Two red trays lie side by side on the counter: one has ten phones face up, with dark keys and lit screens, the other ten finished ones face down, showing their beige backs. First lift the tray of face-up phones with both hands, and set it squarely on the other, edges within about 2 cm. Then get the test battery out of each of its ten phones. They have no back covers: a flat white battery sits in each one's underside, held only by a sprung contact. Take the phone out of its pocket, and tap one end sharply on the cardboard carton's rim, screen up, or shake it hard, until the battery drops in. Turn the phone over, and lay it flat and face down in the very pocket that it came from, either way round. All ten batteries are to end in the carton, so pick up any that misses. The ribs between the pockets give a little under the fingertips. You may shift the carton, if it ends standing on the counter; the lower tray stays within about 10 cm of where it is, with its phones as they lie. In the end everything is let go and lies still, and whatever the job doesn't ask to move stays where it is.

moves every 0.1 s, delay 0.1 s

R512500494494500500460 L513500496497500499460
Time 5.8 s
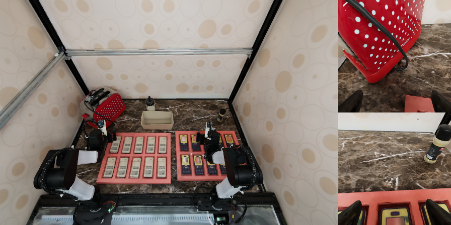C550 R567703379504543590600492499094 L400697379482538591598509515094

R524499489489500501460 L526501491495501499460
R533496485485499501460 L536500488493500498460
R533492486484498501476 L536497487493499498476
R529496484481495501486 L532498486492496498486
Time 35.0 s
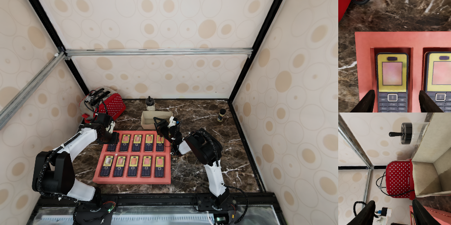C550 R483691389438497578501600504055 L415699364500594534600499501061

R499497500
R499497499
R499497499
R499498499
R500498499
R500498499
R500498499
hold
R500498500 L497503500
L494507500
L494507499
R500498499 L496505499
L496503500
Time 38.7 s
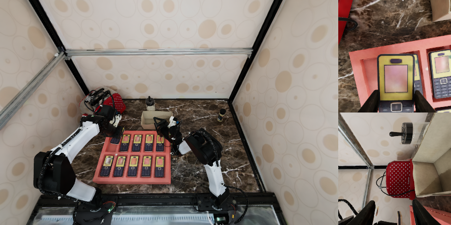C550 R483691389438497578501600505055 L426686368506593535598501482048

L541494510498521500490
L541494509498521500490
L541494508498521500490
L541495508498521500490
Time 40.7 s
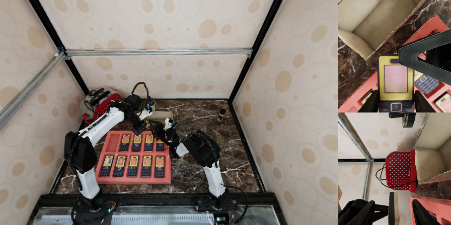C550 R476690383432497574500600505055 L462681378524594524572500431048

R494500495
R496500497
R497500498
R498500499
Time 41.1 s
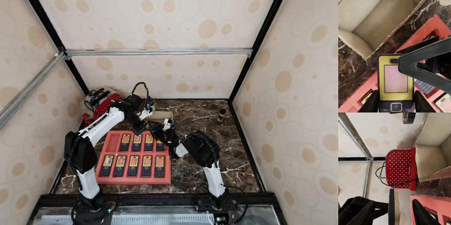C550 R474690382431497573500600505055 L462681378524594524572500431048

R498500499
R498500499
hold
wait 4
R500500501500500500460
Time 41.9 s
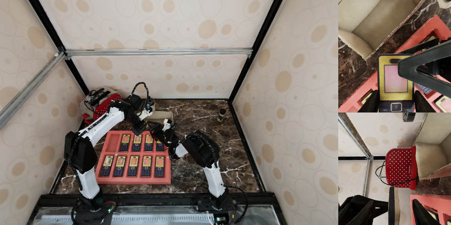C550 R474690381431497572500600505055 L462681378524594524572500431048

R500500501500500500460
R500500501500500500463
R500500501500500500483
R500499501500500500486
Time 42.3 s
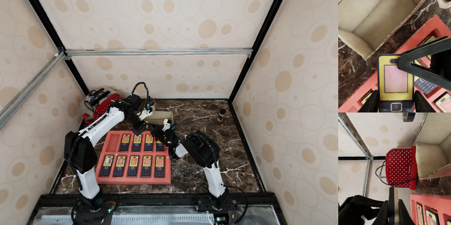C550 R474690381431497572500600505014 L462681378524594524572500431048

R500500501500500500486
R500499501500500500486
L500500501500500500517
L500500501500500500517
L500500501500500500512
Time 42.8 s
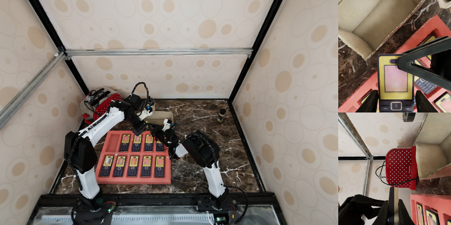C550 R474691381431497572501600505014 L462681378524594524572500431058

R500498501
R500497500 L500502499
R500497500 L500502499
R500497500 L499487499
R500497500 L499472499
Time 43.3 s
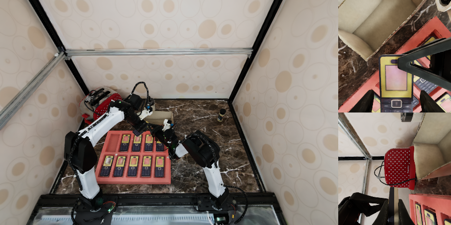C550 R474691381431498572501600504014 L463680378524594525572500431064

R500497500 L499464499
R500497500 L488464496501499499500
R500497500 L475472493501497498500
R499497500 L474481491500497498500
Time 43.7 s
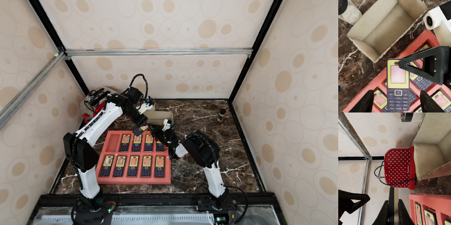C550 R474691381431498572501600504014 L463669380526592528573501431064

R501497511498504501490 L469471493504496496500
R503498522495507500490 L470464493507497494500
R503500524493508500490 L476468492506498494500
R507508528490510499490 L474467493507498494500
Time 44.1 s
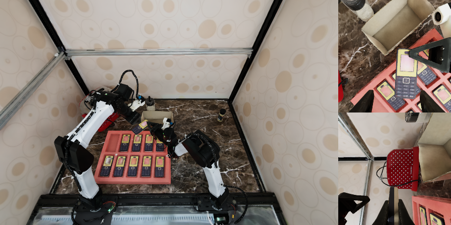C550 R473688384432496573499600505014 L453662381527590533577501436064

R510515532487512498490 L474468493506498494500
R509517528487511497490 L477473494505498494500
R510520532486512497490 L486479493504500496500
R510527534484513496490 L496484493503502497500
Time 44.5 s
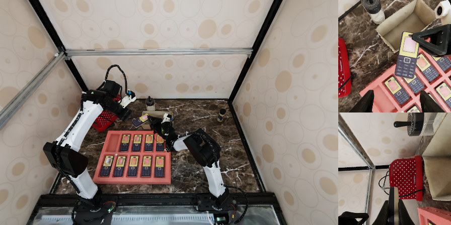C550 R473685392439499579498600500014 L445656381530587539580500440064

R509528527486511496490 L501487493503502498500
R510535527485511496490 L501488494503502498500
R509542524484511495490 L501488494503501499500
R508543526484511495490 L500488494503501499500
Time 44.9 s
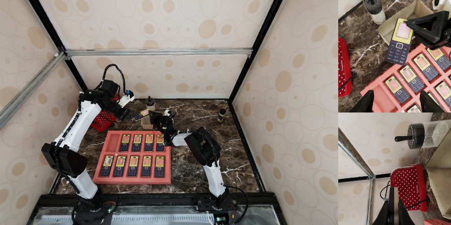C550 R474683400446503584497600494014 L444655381531587539579499439064

R508538519487509496490 L500489494503501499500
R509535516488508496490 L499492496
R508533514489507496490 L500497498
R507531515489507496490
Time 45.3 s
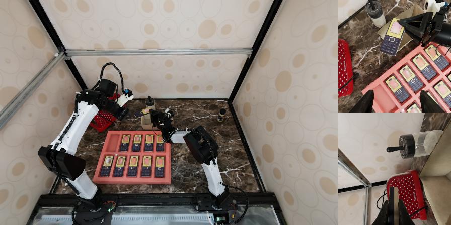C550 R475686405451510587498599487014 L444651379532585541579500439064

R507531514490506497490 L500504501
R507532512490506497490 L500504501
R507533512490506496490 L500504501
R507532512490506496490 L500504501
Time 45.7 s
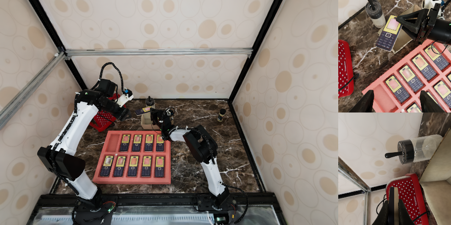C550 R476687408454513588497599484014 L444651379532585542579500438064

R506530510491506496490 L500504501
R507529507492505497490 L500503501
R506529504493504497490 L500504501
R506529503493503497490 L500503501
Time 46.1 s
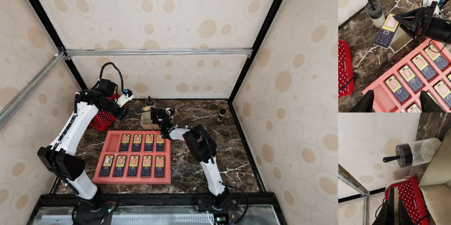C550 R476688410457516589497598481014 L444651379532585542579500438064

R506528503494503497490 L500503500
R505528503494503497490 L500503500
R504525503494503497490 L500503500
R503516502496502498490 L500503500
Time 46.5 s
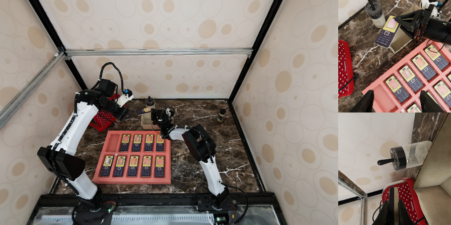C550 R477692410458520589499598478014 L444651379532585542579500438064

R502504501 L500503500
R500495501 L500502500
R499494501
R499494501
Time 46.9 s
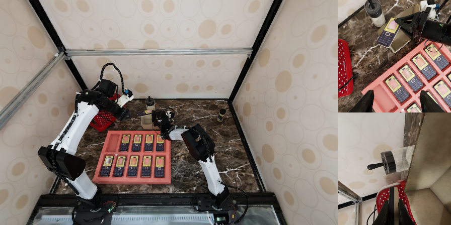C550 R477696410460523589500597475014 L444652379532586541579500438064

R499495500
R500497500
R500497499
R500497499
R500497499
R500497499
R500497500
R500497499
R500497499
R500498500
hold
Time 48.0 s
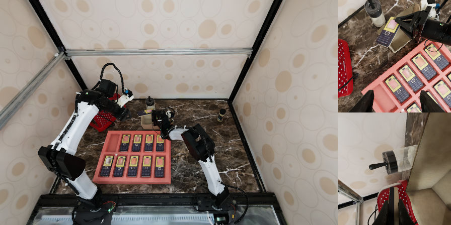C550 R477695410460523589499597475014 L444652379532586541579500438064

hold
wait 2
R500500499510494479490
R500499499520489458490
R500499499529485441490
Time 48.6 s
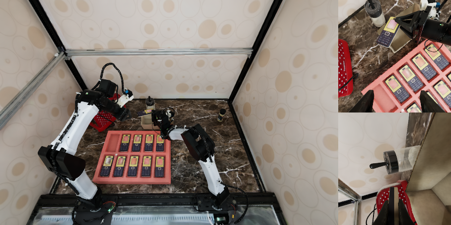C550 R478695411460522589508598480014 L444652379532586541579500438064

R500499499533482432490
R500500499515492469490
R500500499496502508490
R503508499477511538490
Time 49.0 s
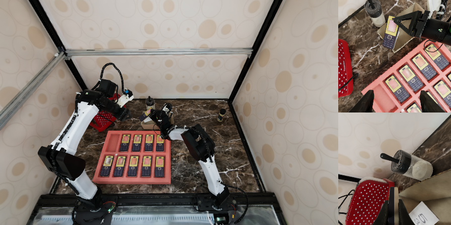C550 R478692412456517588548588506014 L444652379532586541579500438064

R503509499469515555490
R503509499484507523490
R503508499503498486490
R503508499518490455490
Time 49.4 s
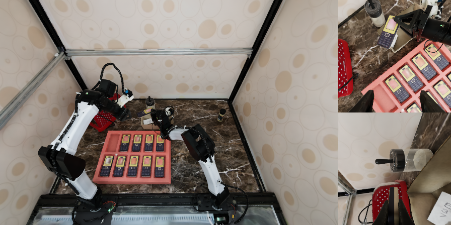C550 R477693411458518589517598488014 L444652379532586541579500438064

R503508499526486438490
R503508499510494471490
R503508499492503508490
R503510499476511539490
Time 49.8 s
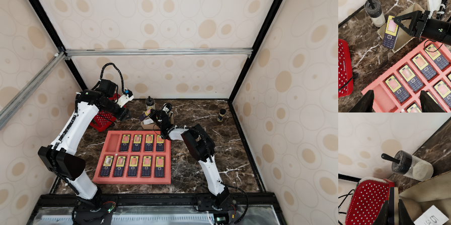C550 R478691412456517588548587507014 L444652379532586541579500438064

R503510499468515556490
R503509499484507523490
R503509499502498486490
R503509499518491455490
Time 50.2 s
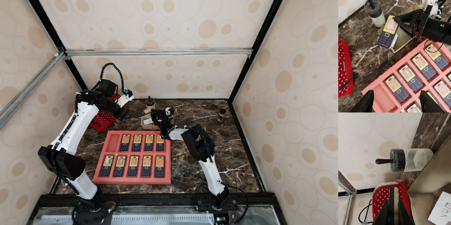C550 R477693411458518589517598488014 L444652379532586541579500438064

R503508499526486438490
R503508499510494471490
R503508499492503508490
R503510499476511539490
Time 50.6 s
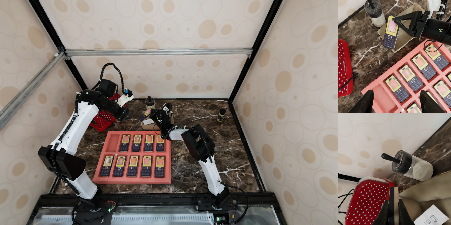C550 R478691412456517588548587507014 L444652379532586541579500438064

R503509499468515556490
R503509499484507524490
R503509499503498486490
R503509499518491455490
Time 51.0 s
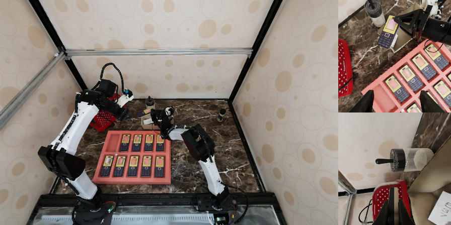C550 R477692411458518589517598488014 L444652379532586541579500438064

R503509499526487438490
R503509499510495471490
R503509499492503508490
R503510499476511539490
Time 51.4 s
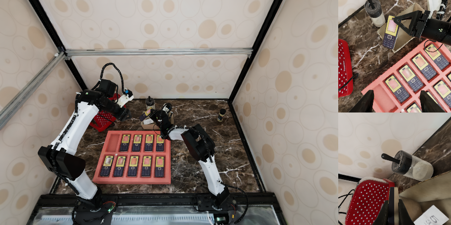C550 R478691412456517588548587507014 L444652379532586541579500438064

R503510499468515556490
R503510499484507523490
R503509499502498486490
R503509499518490455490
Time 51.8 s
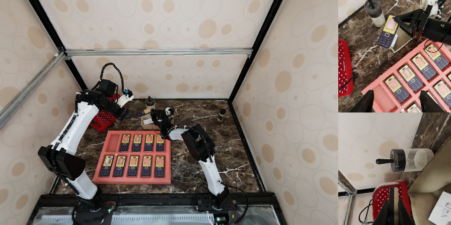C550 R477692411458518589517598488014 L444652379532586541579500438064

R503509499526486438490
R503509499510494471490
R503509499492503508490
R503510499476511539490
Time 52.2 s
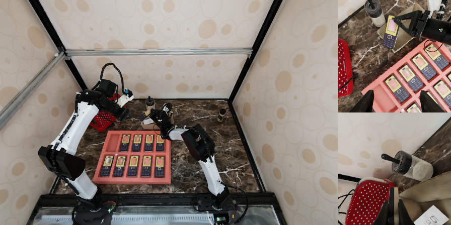C550 R478691412456517588548587507014 L444652379532586541579500438064

R503510499468515556490
R503510499474512544490
R503509499482508528490
R503509499489504513490
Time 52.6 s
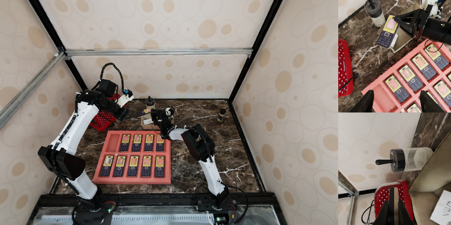C550 R477692411458518589508598484014 L444652379532586541579500438064

R503509499493503506490
R503510499495502502490
R503510499495501500490
R502509499496501499490
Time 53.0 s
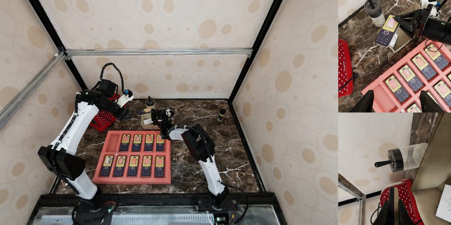C550 R477693411459519589498598478014 L444652379532586541579500438064

R502507499497501498490
R501504499
hold
hold
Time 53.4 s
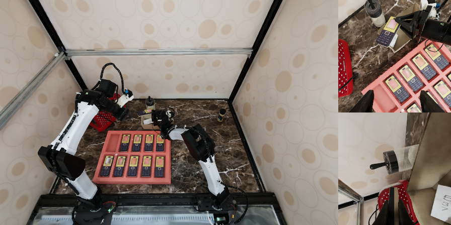C550 R477695410460523589499597475014 L444652379532586541579500438064

hold
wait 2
R495488490504497497490
R491478480507495495490
R488467473510494493490
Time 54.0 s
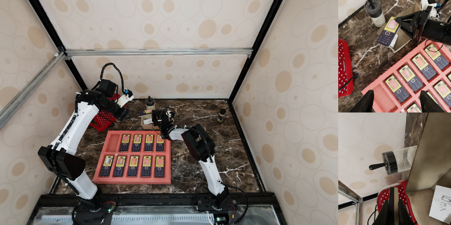C550 R478695409460524589501597475014 L444652379532586541579500438064

R487465478510495496490
R485461477511495496490
R487465476511495495490
R487467471511495493490
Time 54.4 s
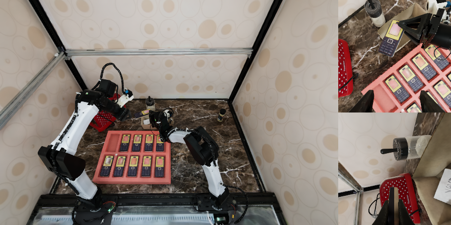C550 R475687402456519588507598482014 L444652379532586541579500438064

R489472478509496495490
R487472476510495494490
R487474472511495493490
R490482476509496494490
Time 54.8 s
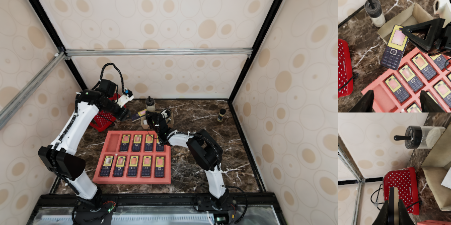C550 R471679395453515587514599491014 L444652379532586541579500438064

R488482476513493492490
R489482477517492490490
R488483474520490487490
R484481469522488486490
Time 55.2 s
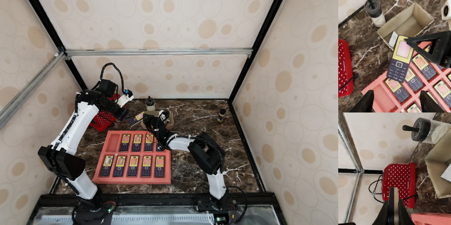C550 R469677388449512585524597501014 L444652379532586541579500438064

R481478465523486487490
R480477463524486487490
R479478462524485487490
R479479461524485487490
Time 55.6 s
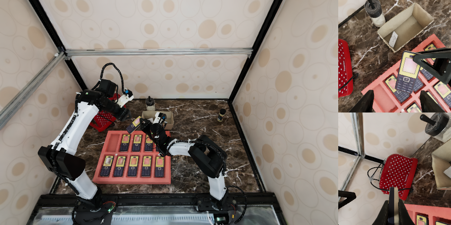C550 R465675379441505580538590522014 L444652379532586541579500438064

R479480461524485487490
R480481460524485487490
R480481460524485487490
R480482459524485486490
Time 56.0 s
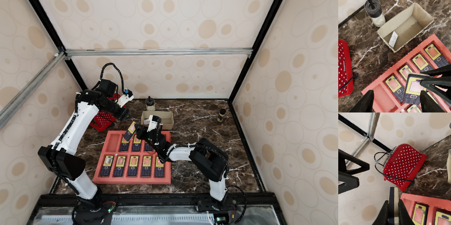C550 R460672369431500572546577544014 L444652379532586541579500438064

R485484471536488475490
R491487482548492464490
R496491492558496456490
R497493494563497451490
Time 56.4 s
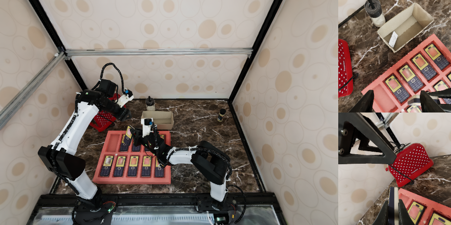C550 R457668362423498564557544569014 L444652379532586541579500438064

R497493495566497449490
R497492495568497448490
R497492495568497447490 L508501494
R498492495568498447490 L516503488
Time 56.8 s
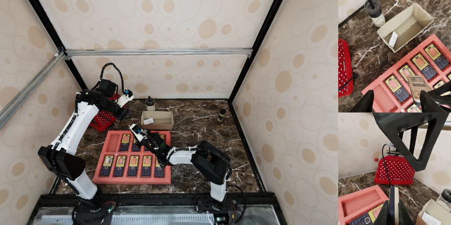C550 R456665361421500561558467575014 L444652379532586541579500438064

R498493496565498450490 L521503484
R498492496558498456490 L521500483
R498492496550498463490 L515495487502498498500
R498493496535497475490 L508493492503497498500
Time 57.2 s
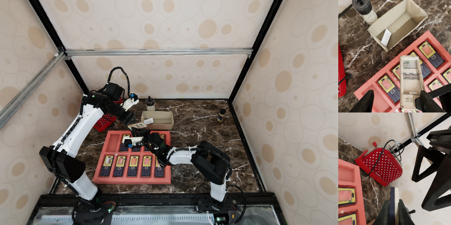C550 R454663359421504561525411538014 L451655375532587538577500436064

R498493496529497480490 L507494493502497498500
R498493496525497483490 L507496493502497498500
R497493495524497484490 L508497492502498498500
R497493495523497485490 L508496492
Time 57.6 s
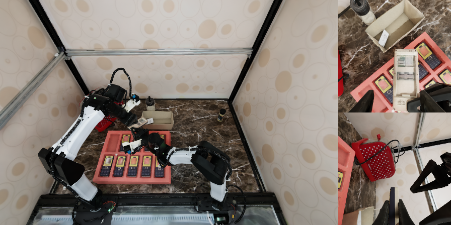C550 R453663358421505561502401512014 L453655373532587539578500437064

R498493495522498486490 L508495493502498499500
R498493496522498486490 L508495493502498499500
R498493496518498489490 L506495494
R498493496513498494490 L503495496
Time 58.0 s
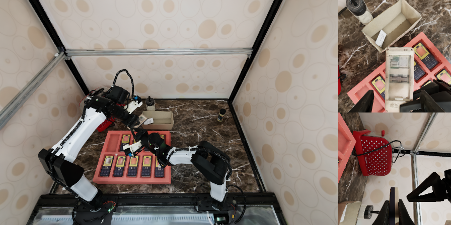C550 R453664357422506562486401492014 L456655371531587539578500437064

R498493496508498498490 L500495497502498498500
R498493496505498500490 L500495497502499498500
R498493496503498501490 L500495497
R498494496502497502490 L500494498
